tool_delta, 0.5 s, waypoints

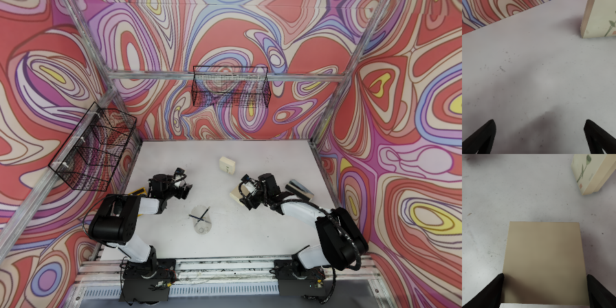R 94 829 445, -53 72 46, 66 1 75, 82. L -231 853 526, 36 52 77, 87 12 -49, 91. Camera 911, 2 76 65, 100 -2 0

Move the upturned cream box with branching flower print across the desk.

R565471584551505449496 L490565508444512519500
